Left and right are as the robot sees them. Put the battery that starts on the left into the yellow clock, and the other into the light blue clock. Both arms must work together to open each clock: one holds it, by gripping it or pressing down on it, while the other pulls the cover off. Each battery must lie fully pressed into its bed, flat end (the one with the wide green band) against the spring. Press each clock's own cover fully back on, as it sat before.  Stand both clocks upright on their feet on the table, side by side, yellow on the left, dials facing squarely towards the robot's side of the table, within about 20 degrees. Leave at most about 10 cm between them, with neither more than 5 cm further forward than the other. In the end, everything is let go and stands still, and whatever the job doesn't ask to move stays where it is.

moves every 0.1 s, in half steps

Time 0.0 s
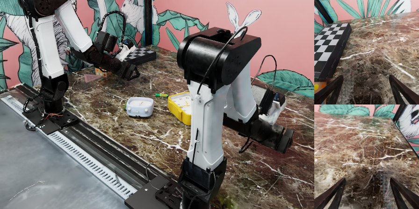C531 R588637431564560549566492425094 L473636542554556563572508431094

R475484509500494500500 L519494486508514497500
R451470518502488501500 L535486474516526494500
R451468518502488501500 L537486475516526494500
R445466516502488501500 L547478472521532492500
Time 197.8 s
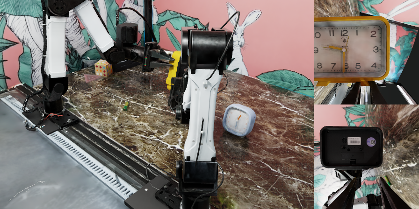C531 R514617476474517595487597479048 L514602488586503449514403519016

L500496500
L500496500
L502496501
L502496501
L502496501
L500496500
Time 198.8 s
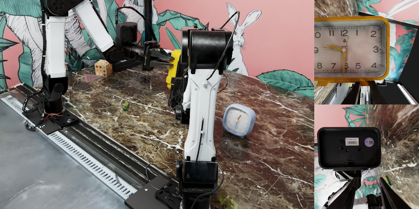C531 R514617476474517595487597479048 L514601487586503449513402517016

L502504501
R488500519502502501500
R479498534504504500500
R481496535
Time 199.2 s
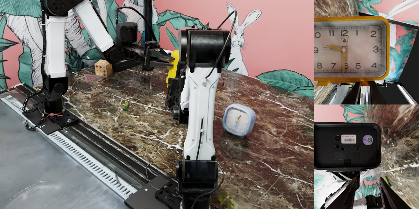C531 R511619479474518595488597479048 L514601488586503450514403518016

R488488534506506501500
R494484530506508501500
R491486531506506502500
R491490527506506502500
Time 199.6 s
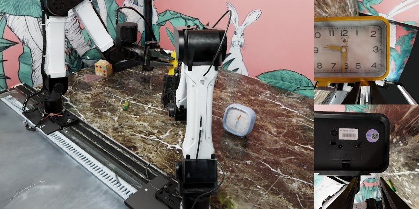C531 R509618483475516596489598481048 L514601488586503450514403518016

R498494521503506503500
R506494518503504503500
R512492518
R513494514
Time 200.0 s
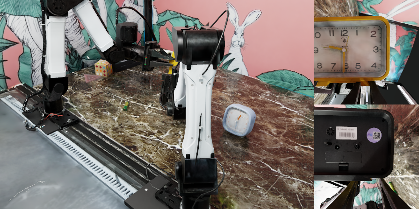C531 R508618485476515596489598482048 L514601488586503450514403518016

R516496513
R516496513
R516494513
R513492510
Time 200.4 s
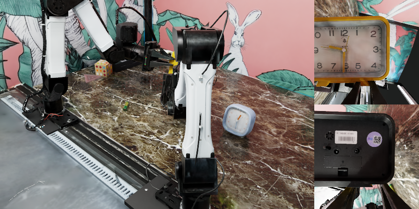C531 R509618487477515596489598482048 L514601488586503450514403518016

R508494506
R507496503
R507496503
R507496503
R507494505
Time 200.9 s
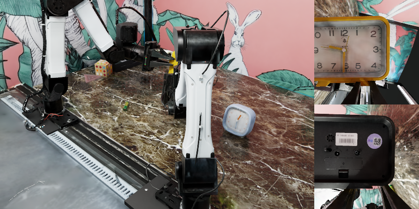C531 R510618487477515596488598482048 L514601488586503450514403518016

R503494503501500503493
R501496503500500500493
R500500500500500500486
R500500500500500500486
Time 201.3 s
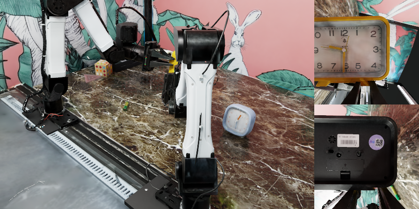C531 R510618488477514596487598483033 L514601488586503450514403518016

R500500500500500500486
R500500500500500500486
R500500500500500500486
R500498500500500500488
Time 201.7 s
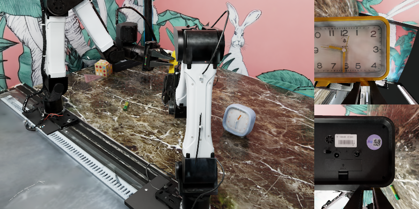C531 R510618488477515596487598482016 L514601488586503450514403518016

R500496500502500501490
R500496500500500500494
R500496500500500500494
R500496500501500498494
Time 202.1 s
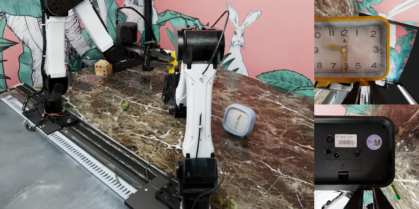C531 R510618488477515596487598482016 L514601488586503450514403518016

R500496500
hold
R500496500
hold
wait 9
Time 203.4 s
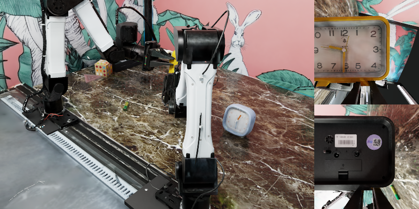C531 R510618488477515596487597482016 L514601488586503450514403518016

L500502500500500500529
L499502502500500500529
L500502500500500500521
R499488502
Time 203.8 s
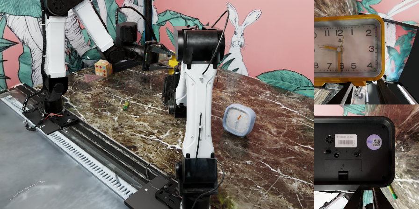C531 R510620487477518596489597479016 L514601488586502450513402517043

R501486503507500503490
R501486503507500503490
R501486503506502502490 L486502498
R502488501 L469500496
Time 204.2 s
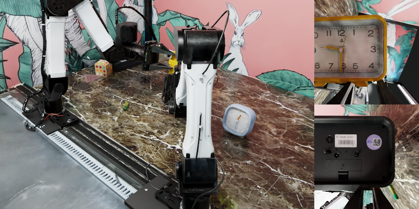C531 R510619487477516596489597481016 L514601488586503449513402518043

R511492481493498491490 L446498499
R519492460481494479490 L427494503
R526496439470492468490 L441474501503502499495
R528514429460490461490 L464462493502504501495
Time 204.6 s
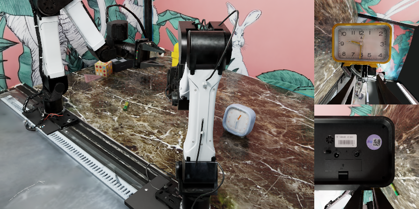C531 R514610484478518596497598481016 L506598489587502450511402516041

R520550424448488458490 L480470487503508503490
R513580419438486458490 L485482489503510508493
R507592414434486456490 L488502493506514511490
R502588414436486457490 L487514494509516510493
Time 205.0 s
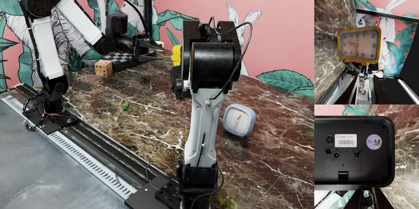C531 R516612474479540589518591463016 L504594487584504446512401512028

R499576417440488457490 L484528491510518511490
R498568419445490457490 L481536488512520512494
R494566417445490455490 L481542488513522510491
R489566415446490453490 L480544487515524511493
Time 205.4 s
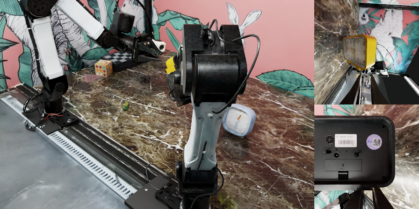C531 R515617464484561578537577448016 L504597487578511439515401501017

R493562414446490453490 L478550486512524512491
R498560412449492452490 L477554483512526514494
R501556416449494452490 L473556482511526516494
R501554416450496450490 L469556480511526516500
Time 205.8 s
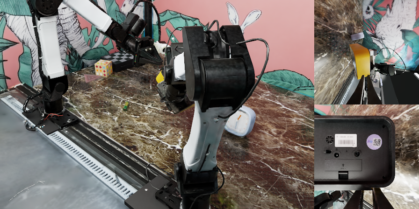C531 R511623454493577564555557438016 L504603487571520432517402489005

R499552426450496450490 L466554477509526515495
R498554434450496450490 L465552476509524515500
R495562446449498447490 L466550477509524515500
R492564453448498445490 L468546478512524514500
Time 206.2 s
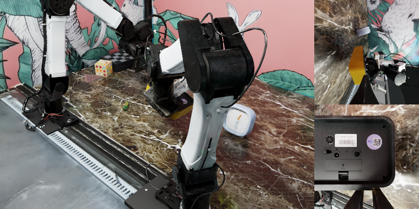C531 R505629449505587549569533435016 L502609486562527426517404479000

R488562462449500446490 L470546478513524514500
R489556469450502444490 L469544480513524516500
R507550468462506456490 L470544478513526516500
R527546464474510465490 L472542479513526516500
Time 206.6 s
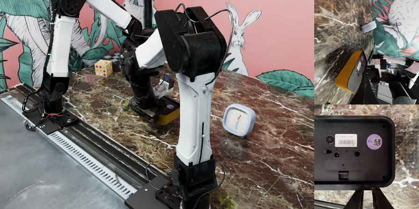C531 R497636450518592536576511436016 L502615486553536423515407467000

R543536455481512472490 L470542478512526518500
R542534459484510476490 L469542480512524518500
R538536457483508478490 L478542471506518518500
R537538459483508480490 L484542461499512517500
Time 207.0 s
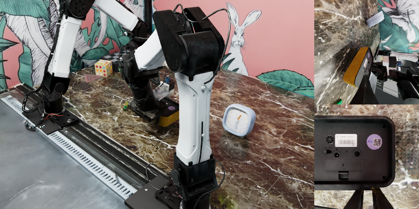C531 R498637450520591535575509434016 L501621485545544422513410457000

R535532459483508480490 L485530463496506515500
R534532462485508480490 L487532464494502515500
R534534460485508480490 L487534468493498517500
R534536460483506480490 L489532469493498517500
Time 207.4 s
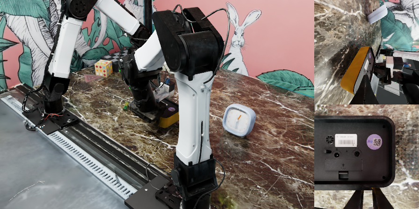C531 R498638450520591535575509434016 L502625481542545421512411456000

R535534459483506480490 L490524474491498516500
R534534460483506480490 L489522480492498514500
R534534460483506480490 L486526483491498516500
R534536460483506480490 L482530481491498516500
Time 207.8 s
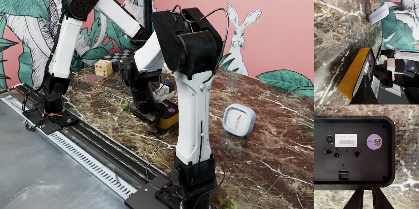C531 R498639450520591535575509434016 L504627480543545422511411455000

R535536459483506480490 L481532479490498518500
R535536459483506480490 L481532479490498518500
R535534459485506480490 L482526481490498518500
R534532460485506480490 L479522482490498518500
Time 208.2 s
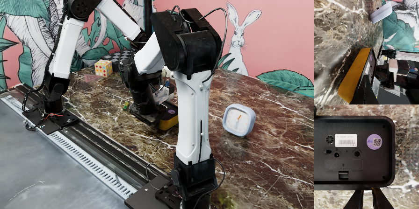C531 R498640450520591535575509434016 L504629479543545422512411456000

R535530459483506480490 L478518484491500516500
R534526460483506480490 L477516483490500518500
R534526460483506480490 L477514483490500518500
R534526460483506480490 L477512483491500516500
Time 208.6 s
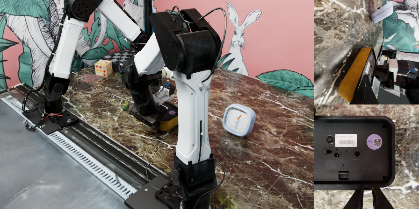C531 R499641449522591534574507434016 L504630478543545422513411456000

R532524461484506482490 L480510485492500514500
R526516465487504486490 L483508488493500512500
R517512470488502493490 L490504493496500509500
R508508477491500496490 L493500497
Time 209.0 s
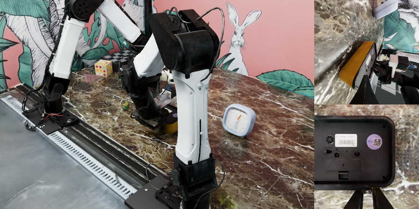C531 R502643447529590531573500432016 L502631477540545420518411459000

R503508484492500499490 L496500498
R498506488493500501490
R500506489493500501490
R500506489493498501490
R500506489493498501490
R500506489494498499490
R500506489493498501490
R500506489494498499490
R500506489494500499490
R499506491
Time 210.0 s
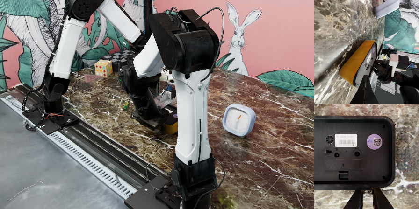C531 R502643447529590531573500431016 L501632477540545420519411459000

R499506491
R499506491
R501506492
R501506492
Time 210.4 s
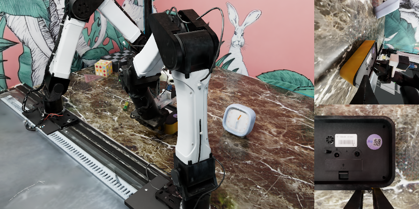C531 R502643447529591531572500431016 L501632477540545420519411459000

R501506492
R502500496497500501490 L502488501502508496500
R501496498500498500490 L503480503501516492500
R501496498500498500529 L505480504502522490500
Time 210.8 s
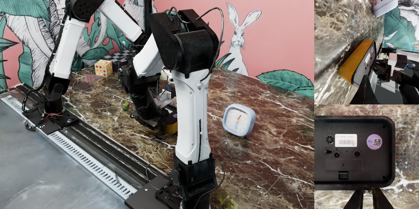C531 R502643446529591529572499431019 L502630477537545419516411458000

R501496498500498500529 L502488505503526488500
R490488498504500500521 L496506500501528492500
R475478507512500503500 L492518499503530493500
R465454496511500505500 L492516499502522494500
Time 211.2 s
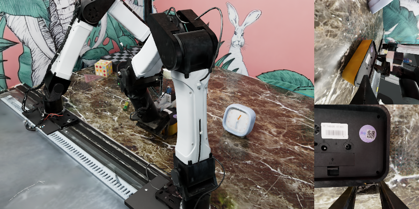C531 R502644441532592523573492432044 L503631478530545416506411455000

R458428491513500506500 L490506498502514496500
R462426501518502508500 L492498499501508498500
R473402536527498509500 L497496501
R485390561530494511500 L499496502
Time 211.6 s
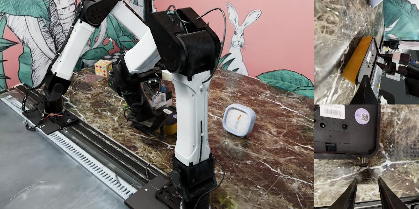C531 R499638435532593518575487435044 L501632477526545415503411454000

R489390576532482512500 L502496501
R493398577530472511500
R499418578529462508505
R496432581527454507505
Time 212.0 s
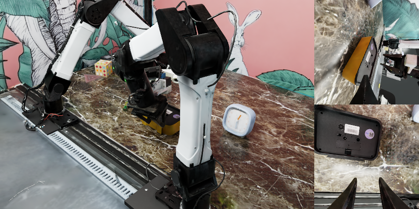C531 R500630438528594521583488445047 L502631477526545415503411454000

R494440585529446508500
R489440591533442510500
R489440596536440511500
R490442594536440511500
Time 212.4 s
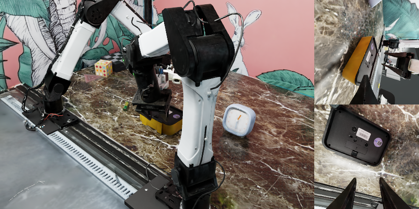C531 R502628441519595523594489468048 L501631477526545414503411454000

R491446592535438509505
R490444594535438509505
R490442594538438508500
R492440595538438508500
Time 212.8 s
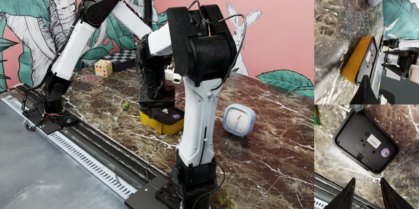C531 R503628445508597524600493496053 L501631477526545414503411454000

R491440596540438508500
R491440596540438508500
R489446597543438507500
R489450597543438507500
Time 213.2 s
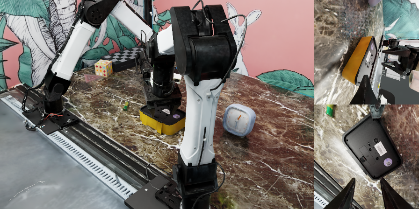C531 R504629448497597524597498524053 L501631477526545414503411454000

R488458595541438507500
R490464594541438507500
R491464592543442506500
R492462590543448506500
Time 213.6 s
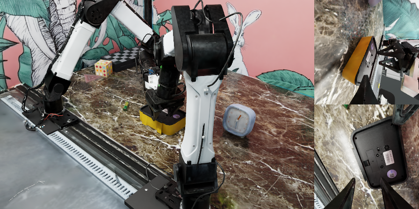C531 R503632449486597520587503549053 L501631477526545414503411454000

R493460588544454504500
R493460586544458504500
R495460587544460504500
R497460588543462506500
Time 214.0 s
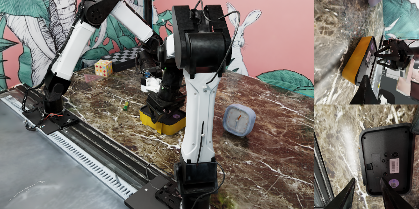C531 R503634450479596516576505565053 L501631477526545414503411454000

R497458588544470504500
R499454584542480503500
R498452580540488502500
R499452578540494502500
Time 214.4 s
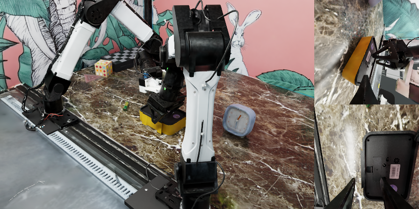C531 R503635451476596516569505573053 L501631477526545414503411454000

R500452576539496501500
R502452577539498501500
R502454572536500502500
R500462561532500503500
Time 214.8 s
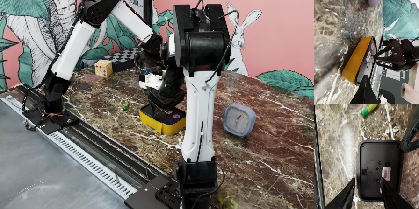C531 R503632456475594522568501574053 L501631477526545414503411454000

R498470545525500502500
R497476532519500502500
R499480523514502502500
R500488515508502501500
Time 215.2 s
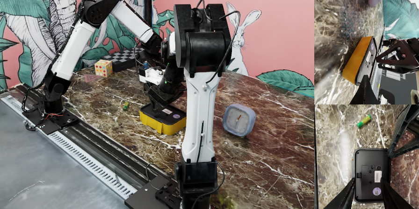C531 R503629460474592530567494574053 L501631477526545414503411454000

R499496506
hold
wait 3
R503508497 L500506500500500500506
R504516495 L500510500
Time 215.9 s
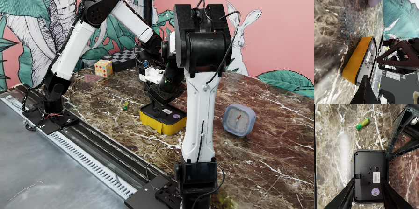C531 R503629461474591532568493573053 L502631477526545415503411454000

R507522494 L501516498
R507528490500500500500 L499520497
R506534485 L498522495
R504534485 L496524494
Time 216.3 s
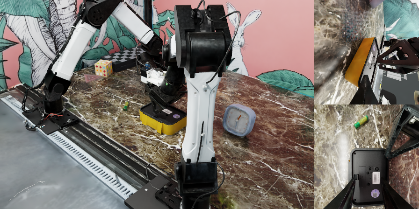C531 R504631461474591533568493573053 L503633478526545415502412453000

R502528490496500500500 L493522495
R499528491 L489522495
R500532489494498499500 L489522495499500506500
R502538486492498499500 L486524496501500507500
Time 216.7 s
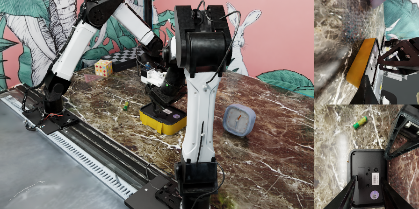C531 R504631462474590535568492572053 L503634478527545415501411453000

R501542483490500498500 L486528496501502507500
R501546483488500497500 L486530498504502506500
R501544483488500497500 L486530498504502506500
R501540483490498498500 L486530498504502506500
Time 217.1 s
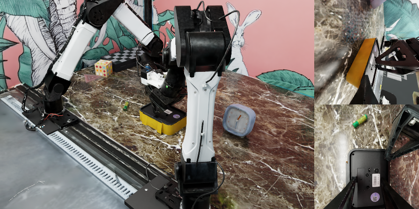C531 R503633462474590534568492572053 L503634478527545415502411454000

R501536483490498498500 L486530498504502506500
R502534481490498498500 L486530498504502506500
R502532481490500498500 L486530498504502506500
R502532481490500498500 L486528498506502507500
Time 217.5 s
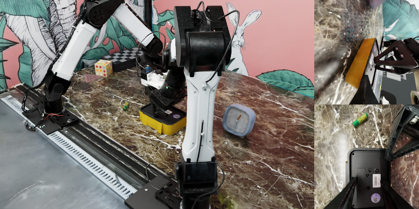C531 R504634461474591533568493573053 L503634477528543414501411455000

R503528484492500499500 L487528501506504507500
R502518490 L486528503508504508500
R501512492 L486528503508504508500
R502510490 L486528503508504508500
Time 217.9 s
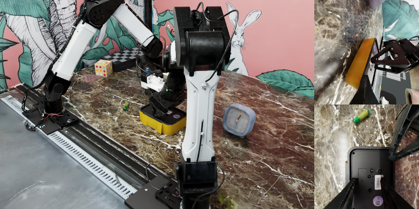C531 R503636461474591533568494573053 L503634477528543414501410456000

R504510491494500498500 L486526503508504508500
R504510491494500498500 L486526503508504508500
R504510491 L486526503508504508500
R502510490 L486526503508504508500
R503510493 L486528503508504508500
R503508493 L486526503508504508500
R502508494 L486526503508504508500
R502508494 L486526503508504508500
R501508494 L486526503508504508500
R501508494 L486526503508504508500
R501508494 L486526503508504508500
R502508494 L486526503508504508500
R502508494 L486526503508504508500
R501508494 L486526503508504508500
R501508494 L486526503508504508500
R502512490494500499500 L486526503508504508500
R506516485489500500500 L486528503508504508500
R508522482487500501500 L486526503508504508500
R509526478484500502500 L486526503508504508500
R509526478485500500500 L486526503508504508500
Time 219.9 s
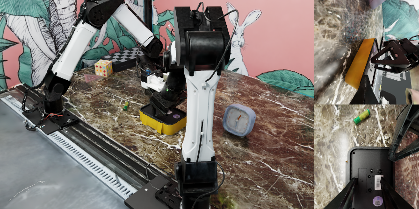C531 R503636461473591532568495573053 L503634477528543414501410456000

R509526478485502500500 L486526503508504508500
R508526477486502498495 L486526503508504508500
R508526477486502498495 L486526503508504508500
R508526477486502498494 L486526503508504508500
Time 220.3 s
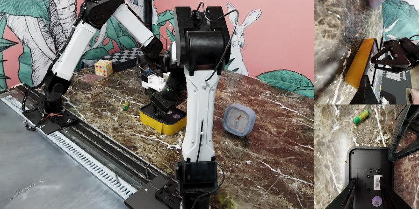C531 R504636461472591532567494574049 L503634477528543414501410456000

R505526474486502498500 L486526503508504508500
R505524474479502504495 L486526503508504508500
R506522476474504510495 L486526503508504508500
R506520476468504514493 L486526503508504508500
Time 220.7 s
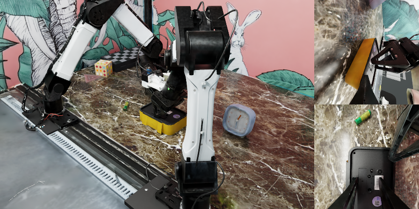C531 R503635461469591528567499575044 L503634477528543414501410456000

R506520476467504516495 L486526503508504508500
R504520476471504512493 L486526503508504508500
R504522476477504508494 L486526503508504508500
R504524476481504505492 L486526503508504508500
